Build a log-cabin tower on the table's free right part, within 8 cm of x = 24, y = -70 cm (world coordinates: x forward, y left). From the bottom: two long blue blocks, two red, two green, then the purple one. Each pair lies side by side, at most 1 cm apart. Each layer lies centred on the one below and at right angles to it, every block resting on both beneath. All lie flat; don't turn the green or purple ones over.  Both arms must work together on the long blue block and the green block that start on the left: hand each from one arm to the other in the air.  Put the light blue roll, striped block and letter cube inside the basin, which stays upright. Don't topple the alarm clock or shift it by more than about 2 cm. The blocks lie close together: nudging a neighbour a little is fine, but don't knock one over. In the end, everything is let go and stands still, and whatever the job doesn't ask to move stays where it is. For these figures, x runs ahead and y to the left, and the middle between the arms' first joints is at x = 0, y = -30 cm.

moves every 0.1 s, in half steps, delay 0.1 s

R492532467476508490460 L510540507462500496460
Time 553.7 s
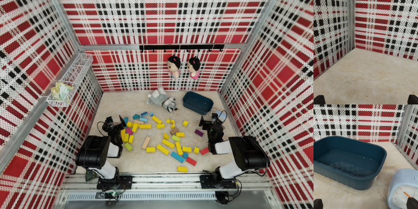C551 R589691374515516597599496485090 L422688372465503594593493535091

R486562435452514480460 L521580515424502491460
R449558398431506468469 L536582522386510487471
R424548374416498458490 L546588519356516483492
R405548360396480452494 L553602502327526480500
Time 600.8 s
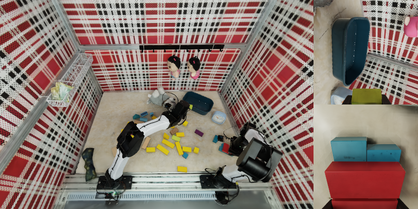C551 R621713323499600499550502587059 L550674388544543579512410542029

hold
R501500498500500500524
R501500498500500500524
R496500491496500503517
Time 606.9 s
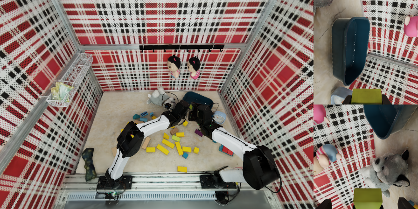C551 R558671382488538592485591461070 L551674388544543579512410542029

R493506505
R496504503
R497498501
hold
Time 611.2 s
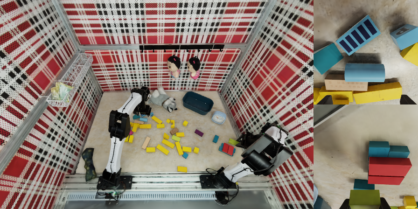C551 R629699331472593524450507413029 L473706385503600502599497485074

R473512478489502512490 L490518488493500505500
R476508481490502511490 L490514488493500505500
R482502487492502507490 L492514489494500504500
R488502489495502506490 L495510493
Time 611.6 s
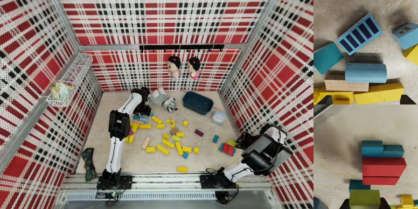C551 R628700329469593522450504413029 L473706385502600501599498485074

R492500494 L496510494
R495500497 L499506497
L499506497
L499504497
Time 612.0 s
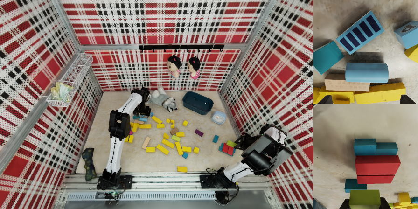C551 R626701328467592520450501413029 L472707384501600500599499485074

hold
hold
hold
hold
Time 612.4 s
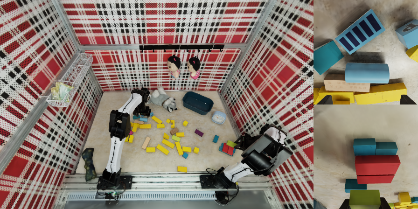C551 R626701328467592520450501414029 L472708384501600499599499485074

hold
R504516506502498496490
R504532513504498493490
R504540513503498495490
R505540512503498495490
R506530510502498496490
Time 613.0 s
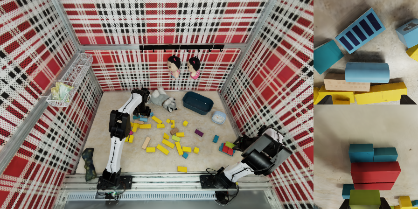C551 R625705328466592520449500414029 L472708384501600499599499485074

R502524505
R504514506
R504508506
R506502510
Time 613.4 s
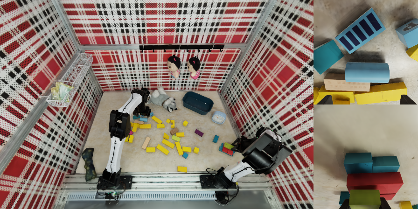C551 R625708327466592519449499414029 L472708384501600499599499485074

R506502510
R504502509
R505500507
R504500506
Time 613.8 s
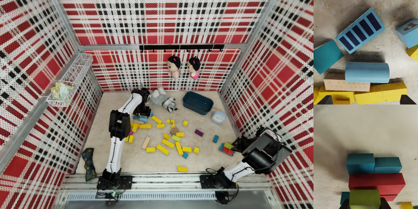C551 R625708328467592520449500414029 L472708384501600499599499485074

R503500504
R503500504
hold
hold
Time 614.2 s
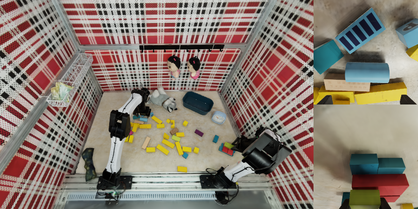C551 R625708328468592520450501413029 L472708384501600499599499485074

hold
R500498500499500502524
R500498500499500502524
R494498495497500505517
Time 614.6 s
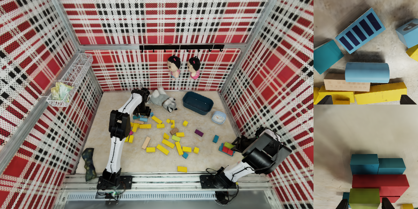C551 R625709328468592520450501413043 L472708384501600499599499485074

R488496489496500507500
R491460491496500504500
R498424495
R469410513505484487527
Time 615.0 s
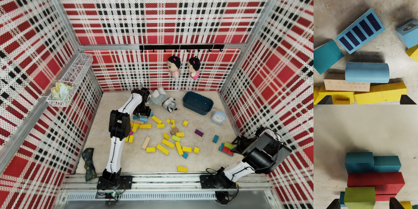C551 R625707328466592518450499413052 L472708384501600499599499485074

R431412526512468472527
R376444529514446464515
R356474528512436463500
R350502523507424463500
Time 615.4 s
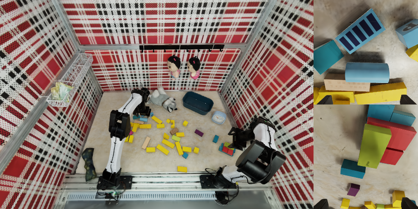C551 R611694334475595519472511405078 L472708384501600499599499485074

R356508528508418462500
R357508531510410462500
R357506531509404464500
R360502533505404467500
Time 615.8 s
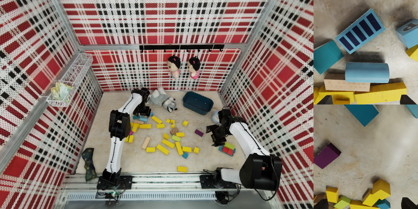C551 R581695337483598509528513405078 L472708384501600499599499485074

R361498540503404468500
R358494547505410473500
R355496543502414479500
R367506541503434486500
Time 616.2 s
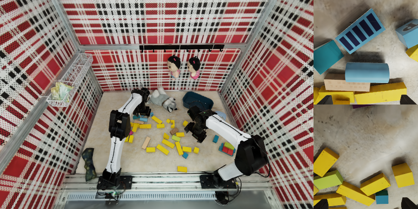C551 R552696342494600502574506433078 L472708384501600499599499485074

R378514542503448490500
R425528529504470496500
R459538524505486498500
R495536509504494497500
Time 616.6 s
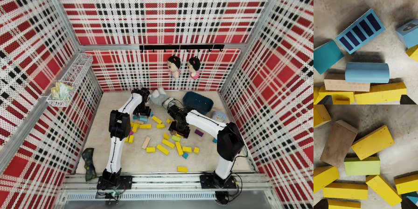C551 R532700347497600501589503454078 L472708384501600499599499485074

R507534504500496496500
R509526500500496496500
R505518503
R504510504
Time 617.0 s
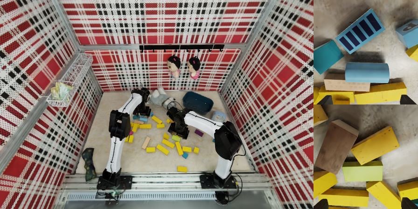C551 R532704347498600500589502454078 L472708384501600499599499485074

R504506506
R504506504
R504506504
R505506503
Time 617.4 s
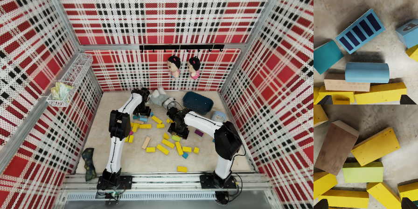C551 R532704347498600501589502455078 L472708384501600499599499485074

R504506502
R504504502
hold
hold
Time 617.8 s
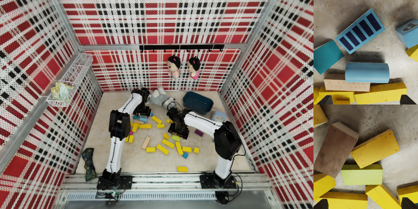C551 R532705347499600501590502456078 L472708384501600499599499485074

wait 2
R491524509504498502500
R480548517506496505500
R485562512504496504500
R489562508503498504500
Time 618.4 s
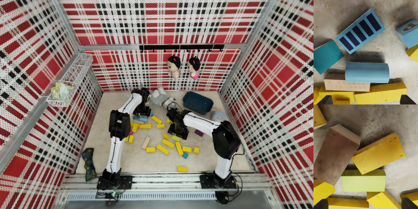C551 R532710348499600502590502457078 L472708384501600499599499485074

R495542502502498501500
R496528498500500500500
R496514498
R496506498
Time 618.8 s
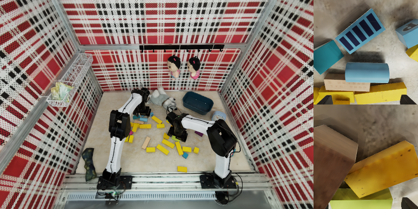C551 R532717348500600501590500457078 L472708384501600499599499485074

hold
R496500500
hold
hold
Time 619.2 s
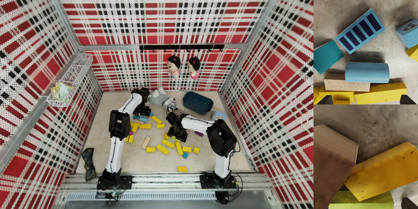C551 R532718348500600501590501457078 L472708384501600499599499485074

hold
R496500500500500500470
R493500501500500500470
R495498502500500500483
R495498502500500500490
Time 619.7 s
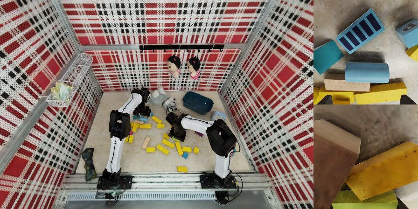C551 R532718347500600501591501458059 L472708384501600499599499485074

R500498496498500499490
R505498489495500497490
R509462487493500496490
R512424481491498495490
R527380482495496497490
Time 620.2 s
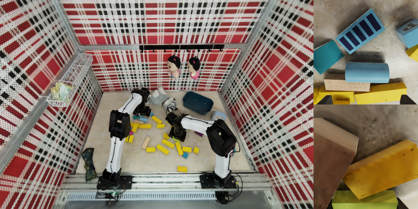C551 R533717347501600499591498458059 L472708384501600499599499485074

R539346486501496503490
R583362477505494507490
R622394472507494508490
R659444455501494503490
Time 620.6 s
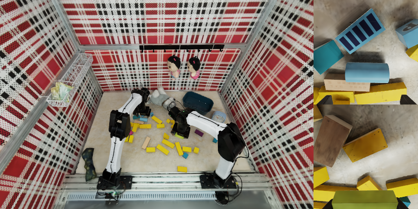C551 R538699345500600502591501459059 L472708384501600499599499485074

R668476442496490500490
R665488435494486499490
R659488437497484501490
R655484442501484503490
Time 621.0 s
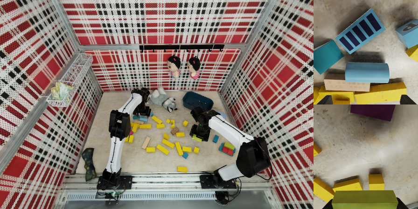C551 R566696338500600500590499457059 L472708384501600499599499485074

R654482443501482503490
R653482450503482504490
R652484451504482502490
R637494459506488501490
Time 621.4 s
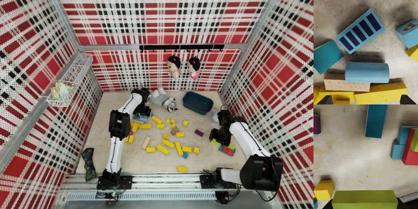C551 R594694330500600500589500454059 L472708384501600499599499485074

R622502467507492499490
R579518482507496499490
R546530494507498499490
R513534497504498502490
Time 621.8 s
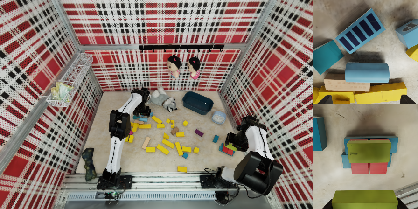C551 R613696324501600501586500450059 L472708384501600499599499485074

R500530496503500504490
R500514500
R501504503
R502498505
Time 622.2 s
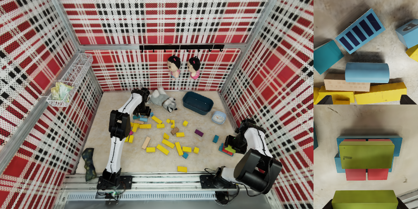C551 R613701322500600499587500451059 L472708384501600499599499485074

R502496505
R501496503
hold
R499498502
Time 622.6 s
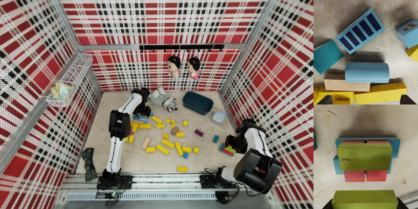C551 R614701323500600500587500450059 L472708384501600499599499485074

R496498503
R496498503
R497496501
hold
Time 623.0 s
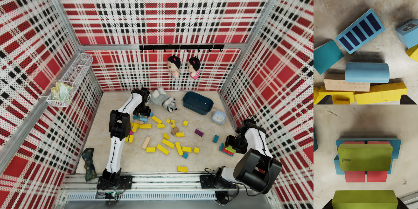C551 R614701323499600500587501450059 L472708384501600499599499485074

hold
hold
hold
hold
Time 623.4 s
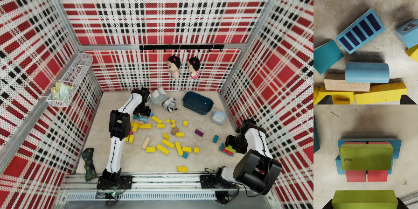C551 R614700323500600501587501450059 L472708384501600499599499485074

R506518505504500497490
R512536511507500495490
R511548510504500496490
R511546514504500497490
R509534513501500498490
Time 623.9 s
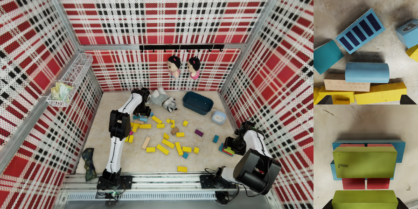C551 R614705322500600502587501450059 L472708384501600499599499485074

R504530509497500501490
R503520504
R503514504
R501508503
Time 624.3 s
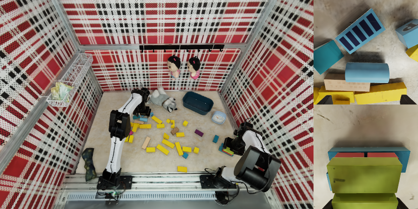C551 R614709323500600502587501450059 L472708384501600499599499485074

R501508503
R502508501
R502508501
R500506500
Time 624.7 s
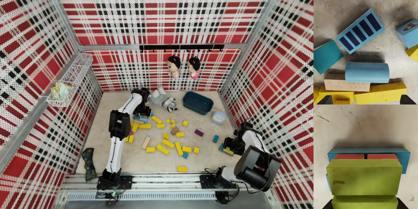C551 R614709323500600502587501450059 L472708384501600499599499485074

hold
hold
hold
R500500500498500499524
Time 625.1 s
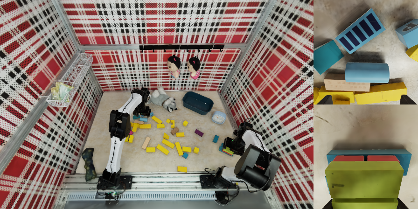C551 R615710324500600502587501450059 L472708384501600499599499485074

R500500500498500499524
R496500491495500502517
R490500484493500505500
R488462483493508505500
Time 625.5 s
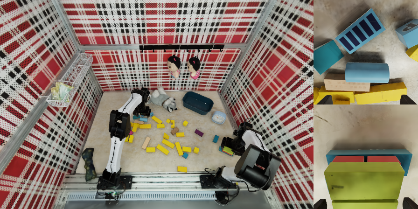C551 R614710323499600501587501450081 L472708384501600499599499485074

R490426484494516504500
R468402528499526497500
R445394573506534492500
R404430602507532495500
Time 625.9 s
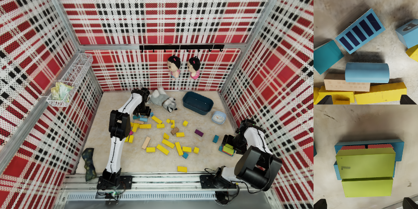C551 R612701326499600500584501446081 L472708384501600499599499485074

R384466610504536500500
R377498606499534502500
R375504610497532501500
R388508611504524500500
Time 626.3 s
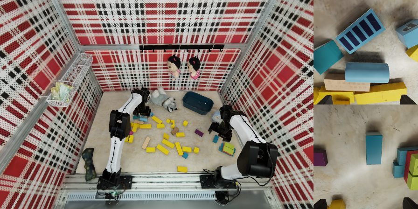C551 R593696344499600501581501441081 L472708384501600499599499485074

R398512610508516502500
R435526575509510500500
R464536549506504501500
R487532518503504499500
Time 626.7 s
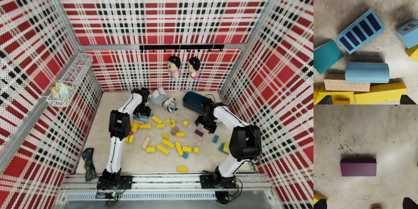C551 R578701358499600501579502439081 L472708384501600499599499485074

R496530500498502499500
R497522492
R497512496
R497504501
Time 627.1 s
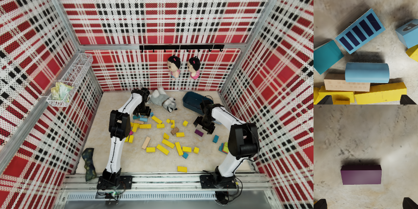C551 R577705358499600501578501438081 L472708384501600499599499485074

R496502503
R497502501
R497502501
hold
hold
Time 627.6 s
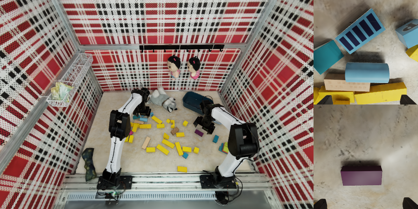C551 R577705359499600501578501438081 L472708384501600499599499485074

hold
hold
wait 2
R494522512506498501500 L505524512504504500500
R490546524511494501500 L510546525508508497500
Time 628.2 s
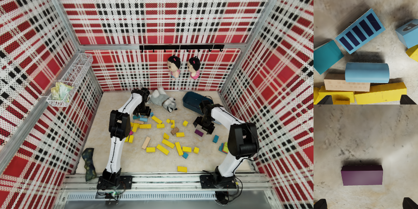C551 R577705359499600501578501438081 L472708384501600499599499485074

R491560518507494499500 L507562517505508498500
R496564507 L503572508500504500500
R500546500500498500500 L499562497
R503534495498498499500 L497550492495502502500
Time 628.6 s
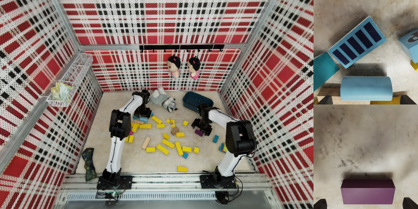C551 R575714359499600502579502439081 L473715385501600501598499483074

R504518497 L498532495
R502510496 L499520497
R502504496 L499516497
R502504496 L500516496
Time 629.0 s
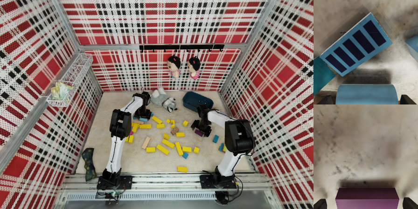C551 R575717359499600501579502439081 L473718385501600500598499482074

R503504495 L498516495
R503504495 L498516495
R503502495 L498514495
L499510497
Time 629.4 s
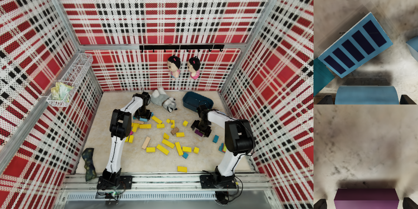C551 R575717359499600501579501439081 L472719385501600499598499482074

L499504497
hold
hold
L502496501
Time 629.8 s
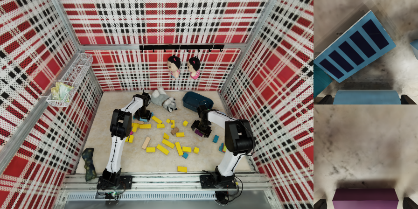C551 R575718359499600501579501439081 L472720384501600499598499482074

L501496503
L499496502
L499496502
L502496501
L502496501
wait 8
R502498501500500500467 L502496501500500500474
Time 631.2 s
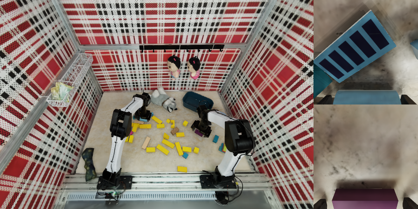C551 R575718359499600501580501440081 L472720384501600499598499482074

R502498501500500500467 L502496501500500500474
R502498501500500500481 L499498493497500501485
R502498501500500500490 L495500484494500504489
R502498492497500501490 L502464479492502498489
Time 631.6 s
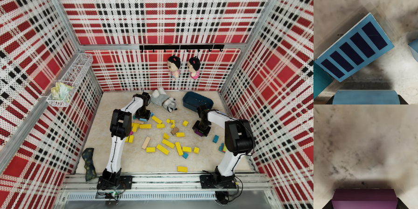C551 R575718359500600501580501440059 L472720385501600499598499482059

R504498484494500499490 L508426475490504493489
R503464477491492500490 L536374487497510467490
R503428472487482498490 L559340494502516443490
R512380472493448501490 L601330508515522418490
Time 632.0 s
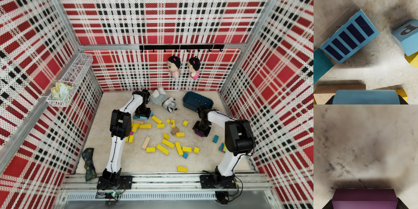C551 R576716357500600498581499441059 L475710384507600497598492479059

R521348481498416504490 L631328519525526403490
R545366469502392505490 L657350521531528390490
R565398456503380504490 L675368521534530383490
R582446436497374501490 L679388510530528383490
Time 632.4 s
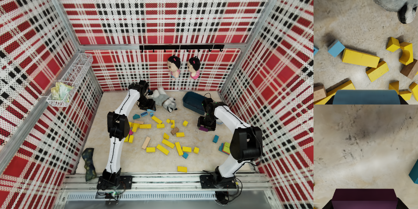C551 R579696355499600502597501474059 L493689387548588504584455468059

R584474431496368498490 L675392503527524384490
R583494423494364499490 L676390502530520387490
R583500421493362501490 L673378504537516391490
R590496424496360503490 L670362514547510394490
